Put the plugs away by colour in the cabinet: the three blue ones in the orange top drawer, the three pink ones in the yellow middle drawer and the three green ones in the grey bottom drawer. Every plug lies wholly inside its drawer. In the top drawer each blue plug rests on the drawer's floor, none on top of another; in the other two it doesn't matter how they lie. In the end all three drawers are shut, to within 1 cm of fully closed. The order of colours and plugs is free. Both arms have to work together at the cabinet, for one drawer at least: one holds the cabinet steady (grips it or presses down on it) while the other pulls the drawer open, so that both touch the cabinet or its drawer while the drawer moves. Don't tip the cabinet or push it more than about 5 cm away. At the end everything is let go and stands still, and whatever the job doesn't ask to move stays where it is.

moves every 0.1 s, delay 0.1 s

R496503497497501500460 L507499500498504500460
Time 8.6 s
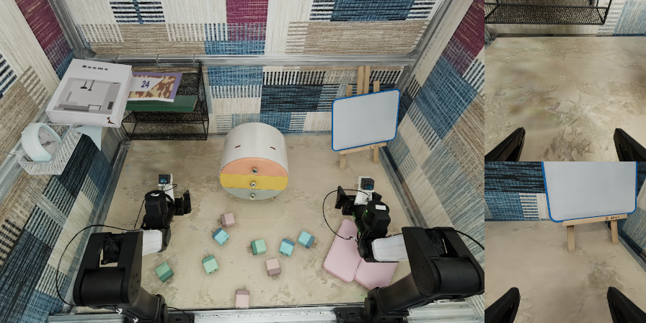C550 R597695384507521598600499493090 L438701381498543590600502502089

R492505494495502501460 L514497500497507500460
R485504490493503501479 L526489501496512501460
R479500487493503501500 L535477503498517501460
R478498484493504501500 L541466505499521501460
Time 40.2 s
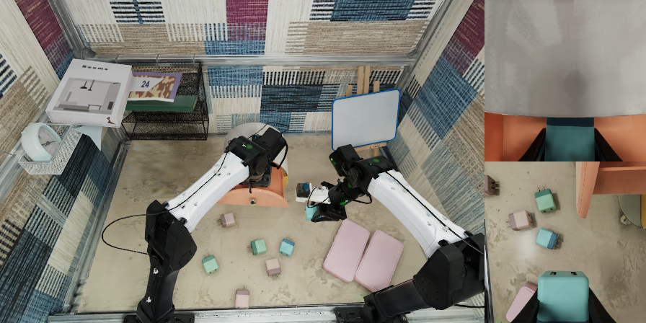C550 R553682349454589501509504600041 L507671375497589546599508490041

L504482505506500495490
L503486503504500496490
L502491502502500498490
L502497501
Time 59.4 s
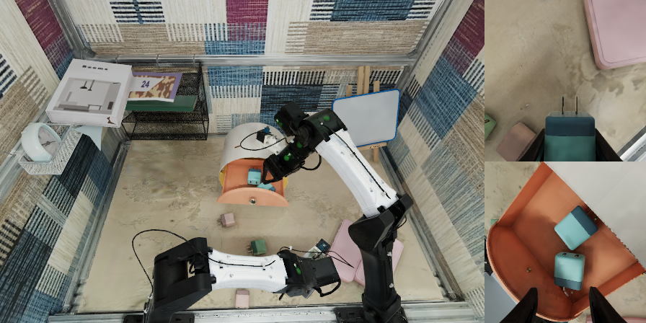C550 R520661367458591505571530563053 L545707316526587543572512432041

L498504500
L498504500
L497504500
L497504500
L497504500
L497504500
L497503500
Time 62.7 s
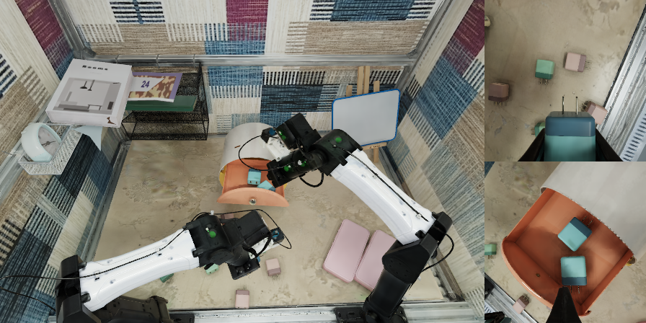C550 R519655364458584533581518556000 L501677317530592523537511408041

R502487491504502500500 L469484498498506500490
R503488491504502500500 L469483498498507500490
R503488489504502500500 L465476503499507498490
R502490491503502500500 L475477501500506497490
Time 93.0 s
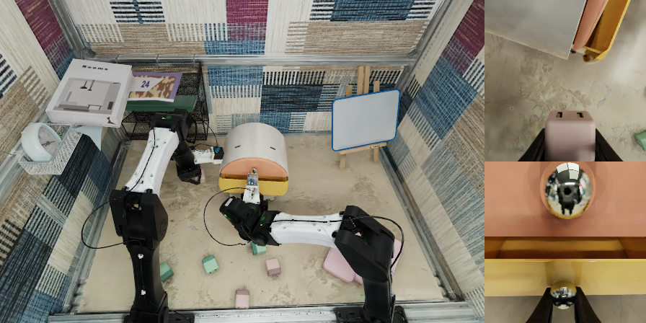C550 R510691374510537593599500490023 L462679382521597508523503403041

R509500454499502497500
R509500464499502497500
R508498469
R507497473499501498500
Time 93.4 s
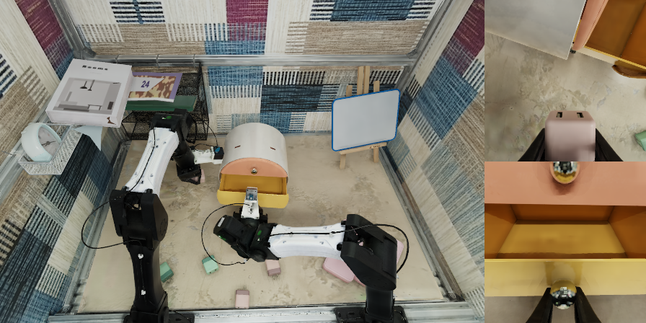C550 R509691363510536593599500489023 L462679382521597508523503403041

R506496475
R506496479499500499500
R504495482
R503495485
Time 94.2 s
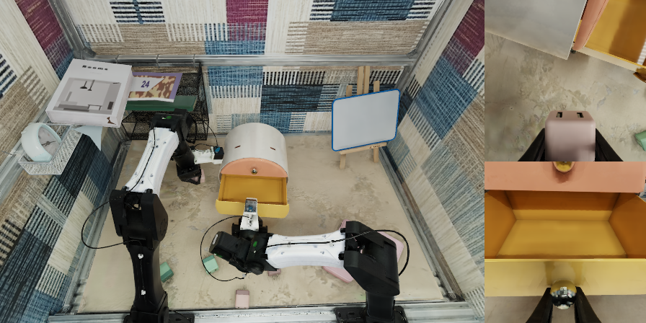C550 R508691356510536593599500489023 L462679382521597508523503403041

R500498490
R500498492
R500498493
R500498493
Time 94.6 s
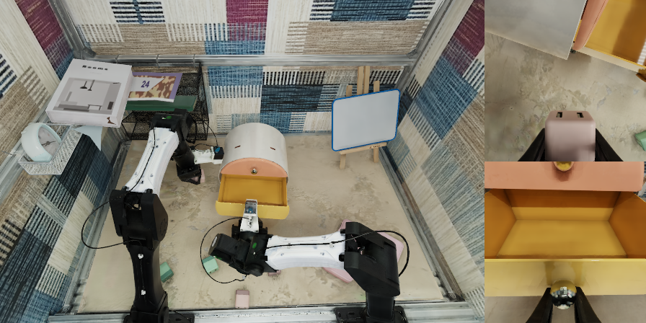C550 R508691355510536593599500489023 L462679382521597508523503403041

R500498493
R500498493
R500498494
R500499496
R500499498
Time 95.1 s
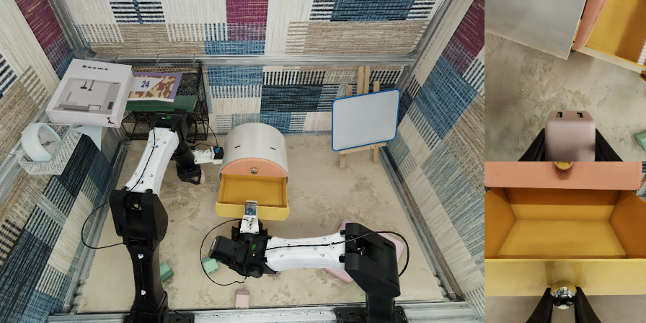C550 R508691353510536593599500490023 L462679382521597508523503403041

hold
hold
hold
R500499500499499499527 L503495496501502499490
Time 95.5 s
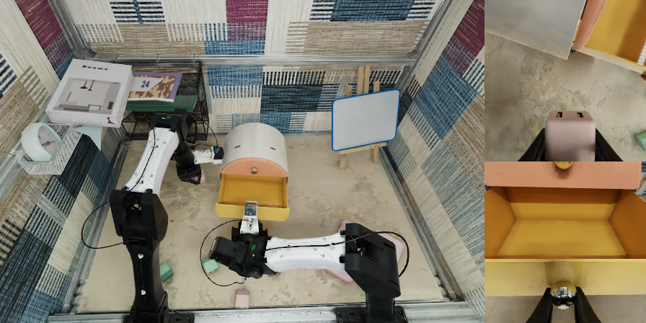C550 R508691353510537593599500490023 L462679382521597508523503403041

R500499500499500499527 L506489492501503498490
R500498501500500500518 L510483487502505498490
R500495502 L513478482503506497490
R502497496501501501500 L515475475503506497490
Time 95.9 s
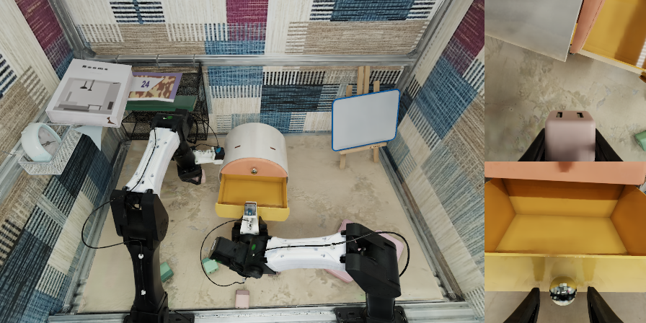C550 R508692352509540591600498491050 L464678381521597508521503402041

R503499490500501500500 L515474469503507497490
R504504481494499499500 L516475465502506497490
R504509476488498500500 L518478465502506497490
R510513474483497499524 L521481468501506497490
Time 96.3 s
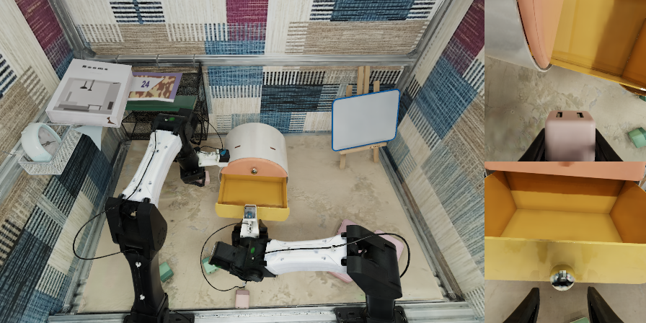C550 R508693347508544590600495494050 L469672374523597511516507401041

R515515474480496499524 L524484470500507497490
R520517472477496498513 L526488479500506497490
R525521469475495496500 L527493485499506497490
R527524466473494495500 L524496491499505497490
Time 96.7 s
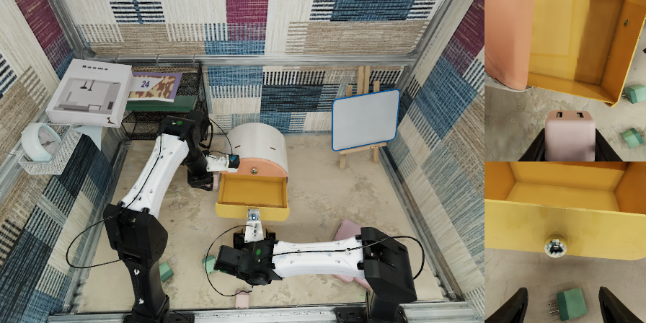C550 R511694341503559581600496499073 L476669370524597510509508401041

R527525465472494494500 L522497495499505497490
R525522466472493495500 L523501499499506497490
R525520467472493495500 L527506501498508497490
R525519468473493495500 L529511500498509497490
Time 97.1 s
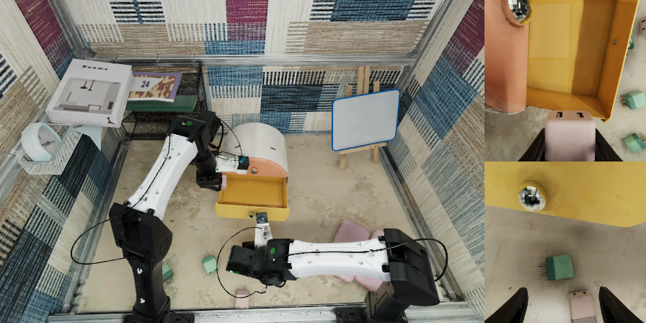C550 R517698331499577563600496506073 L483669369526596510503510401041

R525518468473493495500 L530512499498510496490
R523516471475494496500 L526514498499509496490
R521515473476494496500 L523515499499509496490
R518514478481495496500 L518518501500506497490
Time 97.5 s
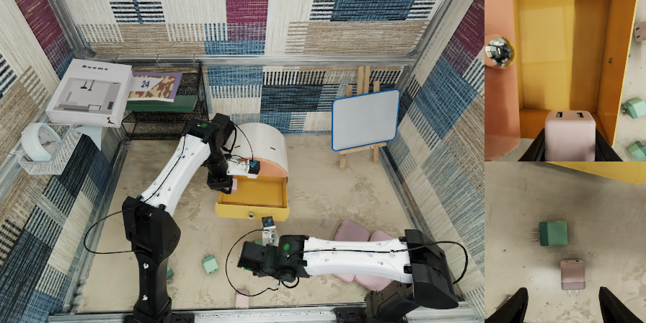C550 R522699322496590543599498514073 L491673369527596506495507400041

R517515483485495496500 L514521501500505498490
R513519491490497497500 L511524500499503499490
R510521497494498497500 L509522500499503499490
R506519501496499498500 L507518500
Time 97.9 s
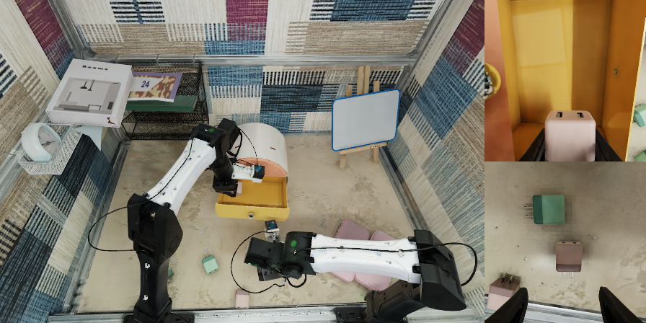C550 R525702317495596529598499518073 L494679370528596505492507401041

R503518502 L506515499
R502518503 L505513498
R504519503 L504511497
R504519504 L504510497498501499490
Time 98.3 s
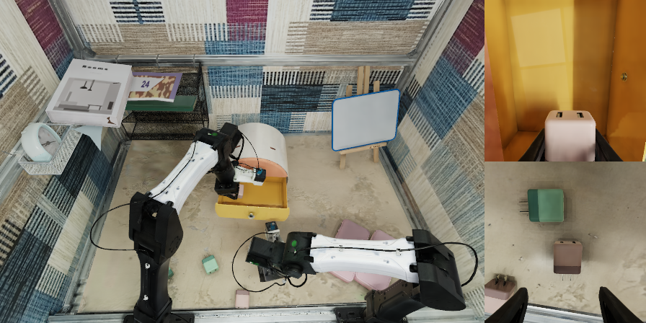C550 R525704317494596528598500519073 L495682370528596505491507401041

R504520504499501497500 L503509496
R504520504499501497500 L503509496
R505519503499501496500 L503508495
R506518502499501496500 L503505496
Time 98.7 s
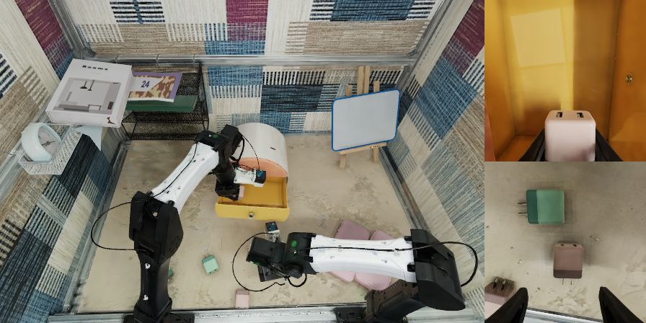C550 R525706318493596528598501519073 L495684370528596504491507401041

R506516502499501496500 L503504496
R506515502499501496500 L503504496
R506514502499501496500 L503504495
R506514502499501496500 L502503495
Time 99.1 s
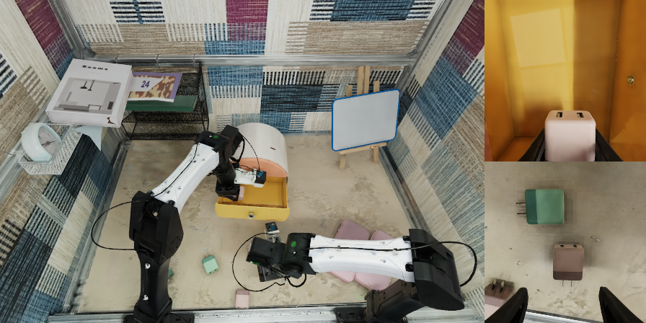C550 R525707318494596528598501519073 L496685370528596504491507401041

R505512501499501496500 L502501496
R503508501 L501499498
R501503501 L501498500
hold
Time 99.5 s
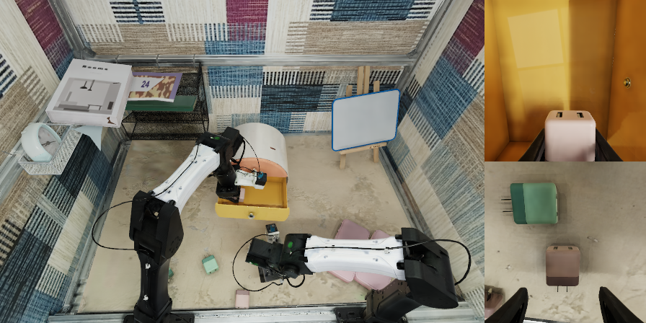C550 R527710318497596527598498518073 L496686369528596502491505401041

hold
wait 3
R497505502501500501500 L501503503
R494511504501500502500 L503507505502501499490
R494516506 L504511505
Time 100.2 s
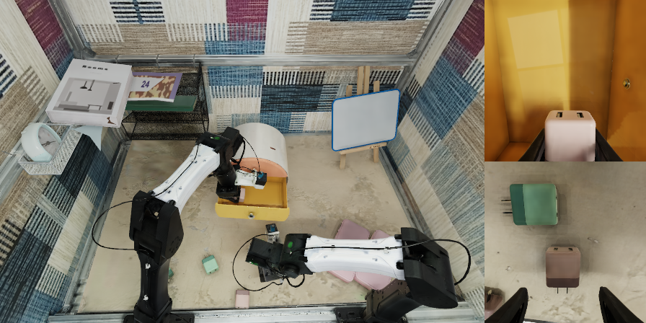C550 R526711319497596527598498518073 L496686369529596503491506401041

R495518507501501501500 L504514504
R495515506 L504514503
R495510505 L503510503
R496508504 L502510502500500501490
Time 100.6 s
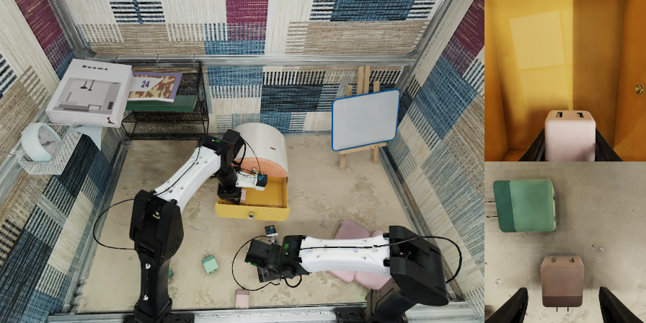C550 R526717320497596527598498517073 L497689370530595504490507401041

R498507503 L502510501
R499508503500500500500 L502511500
R500509503 L501513499
R500509503 L500513500498500502490
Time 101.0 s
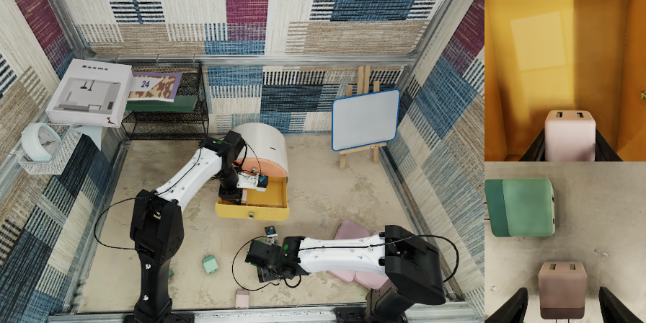C550 R526719321497596527599498517073 L498690370530595504490507401041

R499506501 L499510501
R498504500 L499508501
R497501501 L499507501
R498501500 L499506501
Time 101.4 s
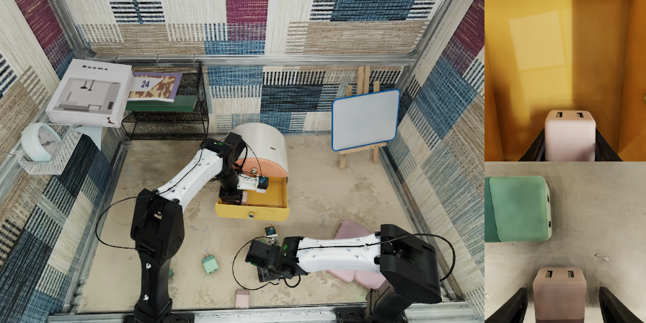C550 R526721321497596527599498517073 L498691370530595503489507401041

L499506501
L499506501
L499504501
L499502501
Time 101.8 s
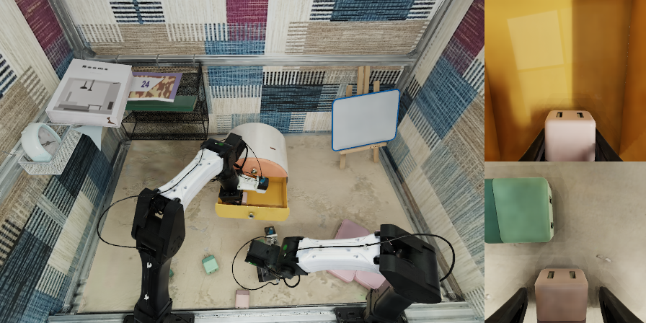C550 R526721321497596527599498517073 L498692370529596502489506401041

hold
hold
hold
R500500500500500499460 L499501501500499500514
R500500500500500499460 L499501500500499500513
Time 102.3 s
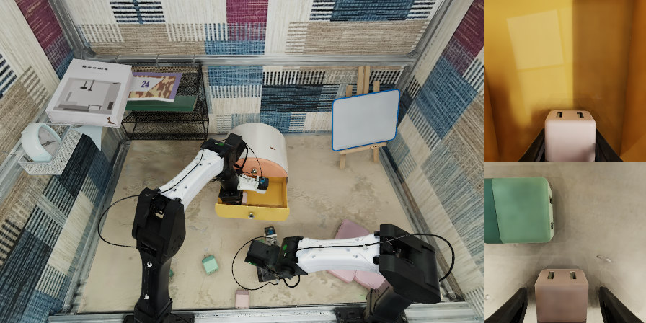C550 R526721321497596527599498517056 L498693370529596502489506401043

R500500500500500499476 L499500500500500500510
R500499501500501500491
R500499501500501500491
R500499500500500500491
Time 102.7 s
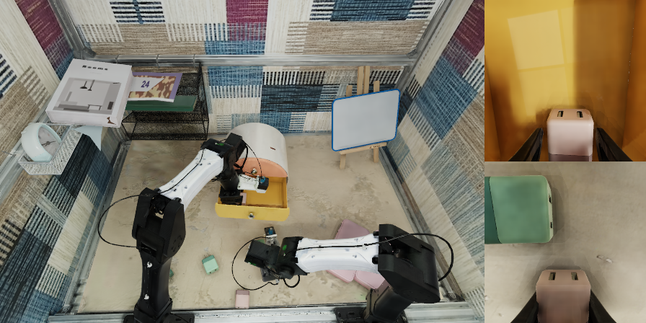C550 R526721321497596527599498517041 L498693370529596503490506401053

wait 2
L497493497
L495486495499500501500
R501493499499500499490 L492475494
R502487498 L490464494
R499477499499499499490 L488457496
R494468499500497500490 L485455495
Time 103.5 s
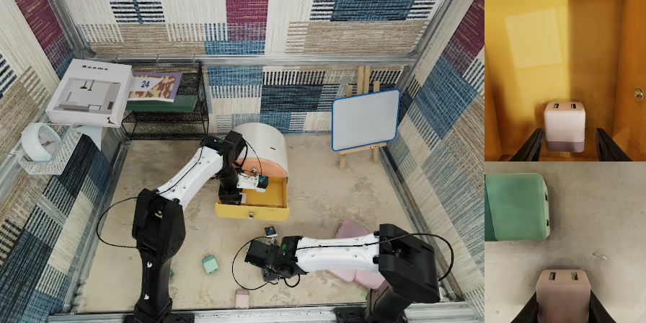C550 R527720321500596526598496517041 L497688369528596501490504401053

R490459501501495501490 L485459496501499499500
R490457502501493501490 L488465497502500499500
R493460500500492500490 L491472498503500499500
R489457503500490500490 L487470495504497498500
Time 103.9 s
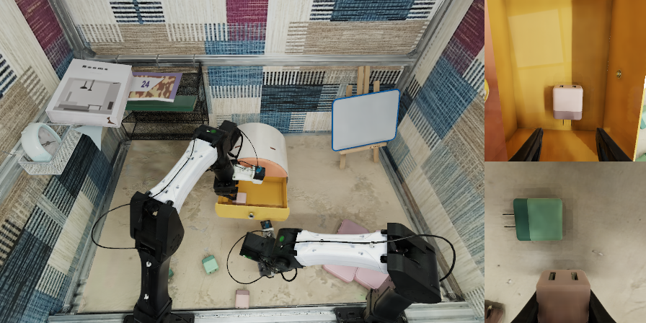C550 R524711322499596526598495520041 L494679370528596503491505401053

R484452506500488500490 L482465493505494498500
R487462505501491501490 L483467494505495497500
R494480502500494500490 L488472494504496498500
R505499497499496497490 L494481495503498498500
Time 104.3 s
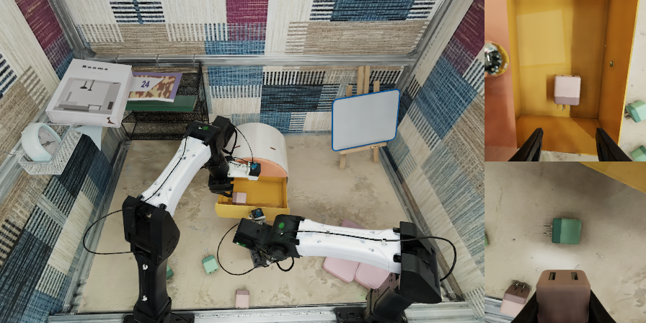C550 R517697325494596528596498528041 L491674369529596506495508400053

R506502497499498497490 L497487497
R502502498 L498488498
L498488498
L498488498
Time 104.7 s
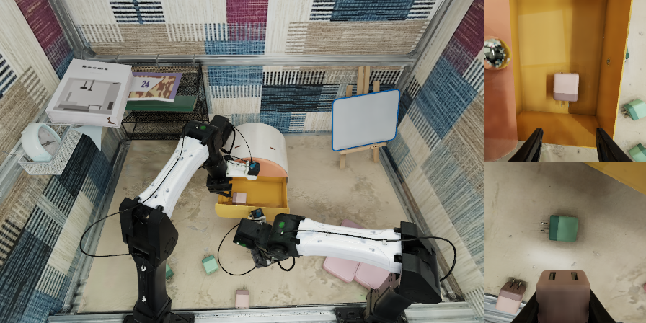C550 R519697324496596527595495530041 L490673368529596506495508400053

L498489499
L499492500
L500496501
hold
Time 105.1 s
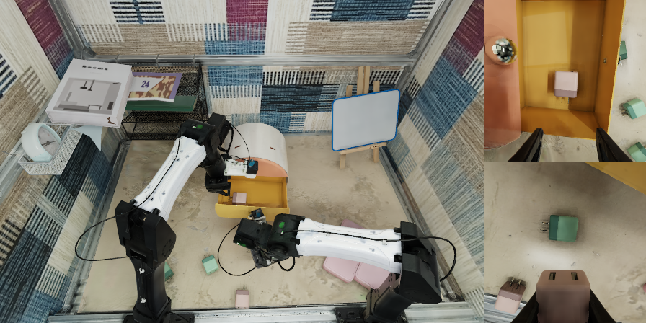C550 R519697324496596527595495530041 L489670368530595508496510401053

hold
hold
hold
R500486501498493497490 L488495494499494500520
R502473502497487493490 L476490488498487501520
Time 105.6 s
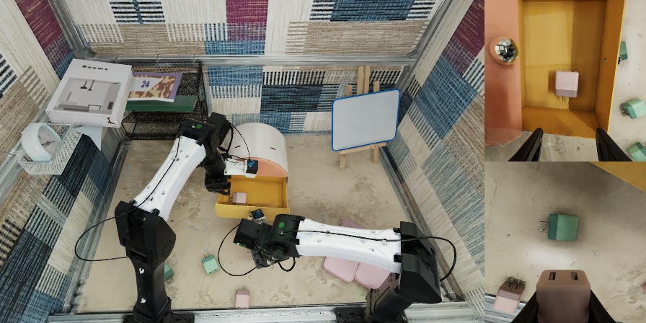C550 R519698324497596526595495531041 L489670368530595509497510401062

R501472502497487493490 L476490487498487501511
R498469504498488495490 L472487483499485501500
R500473505498488495490 L470488481500484502500
R498474506498489495490 L468490482499483502500
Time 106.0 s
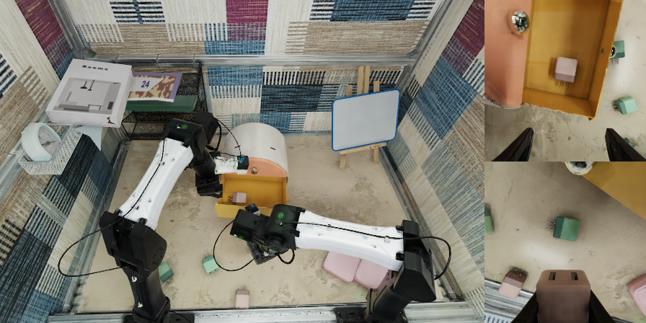C550 R517690325497597524591492542041 L482664364530594513510511401072

R497472509498489497490 L466489479501481503500
R497472509498489497490 L466491477501480503500
R498475509498489497490 L469495477500482503500
R497476510498488497490 L470496475501480502500
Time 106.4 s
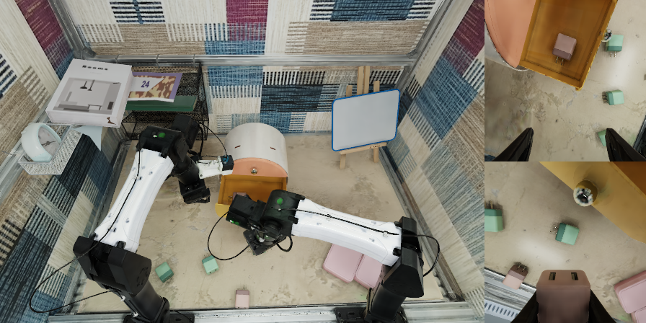C550 R515682329496597523586491550041 L472658357527594520528512405072

R498477512498488498490 L471499472501479502500
R498480511498489498490 L476502474500481503500
R498481513498488499490 L480502472502480503500
R498482515498486499490 L482507469501478503500
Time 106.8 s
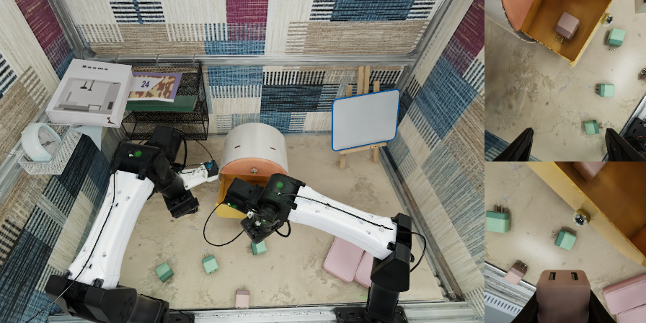C550 R513675334494597522580491560041 L463654345522593529548515414072

R498484513498487499490 L485511472500480503500
R498485517499486500490 L488511473501479503500
R498486518499484501490 L491515471501478503500
R498488515499486501490 L492516477500480504500
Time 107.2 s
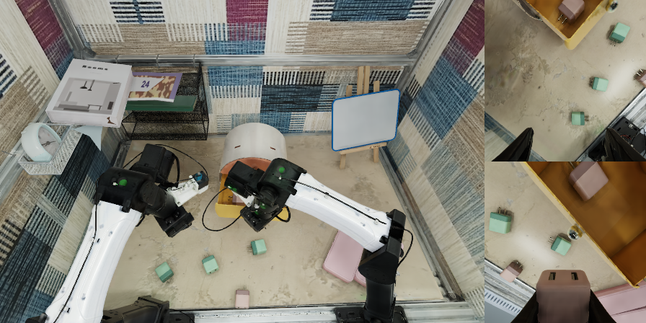C550 R511671341491598520572492569041 L459657333515593532563516424072

R498489518499485501490 L495516479501480503500
R498490520500483502490 L498517480501479503500
R498492523500482502490 L502521478499480502500
R500494524500481503490 L504519480500479502500
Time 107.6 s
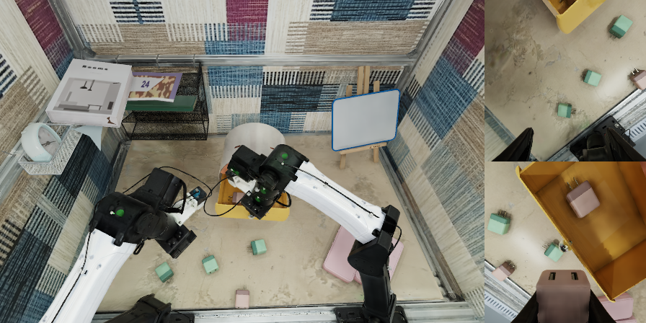C550 R511669347488597519564493577041 L460660324511593534572516433072

R502496523500480503490 L504518484500479502500
R504498521500479503490 L506518486500479502500
R504499520501479503490 L507518488500479502500
R502500520502479504490 L508517489501480501500
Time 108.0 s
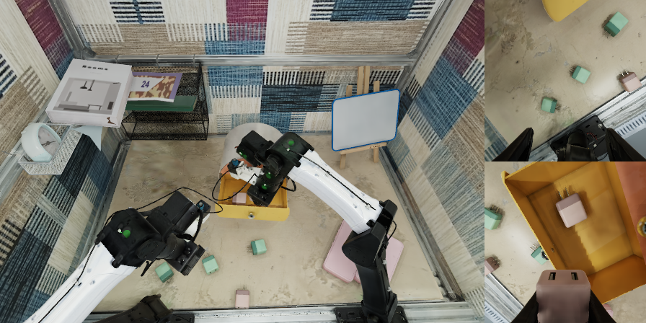C550 R514669356485597516551494586041 L464664316508594534580514442072

R502502518502480503490 L510518489501480501500
R503505516501480503490 L511519490501480501500
R504507513501481502490 L516522490502480501500
R505508511501481502490 L520524492502480501500
